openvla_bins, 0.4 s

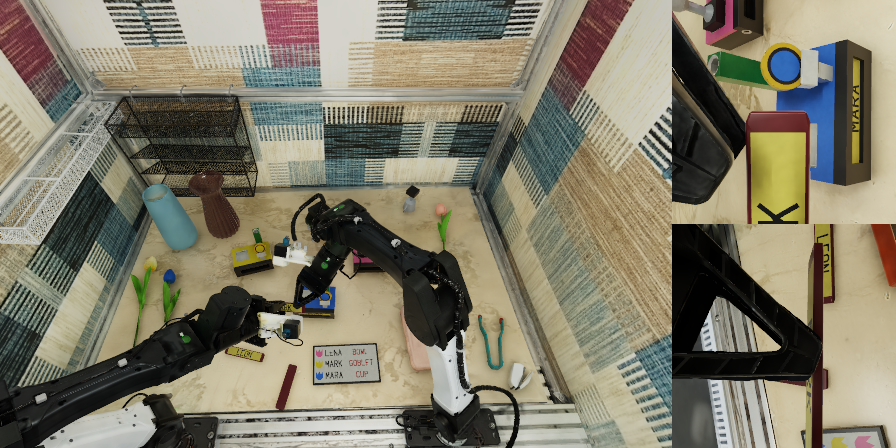R -80 173 774, -55 80 24, 21 -15 97, 31. L -130 195 791, 53 -9 84, 0 99 11, 21. Camera 887, -1 -62 -78

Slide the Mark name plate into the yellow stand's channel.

128 128 129 129 129 128 0 128 128 128 128 128 128 0
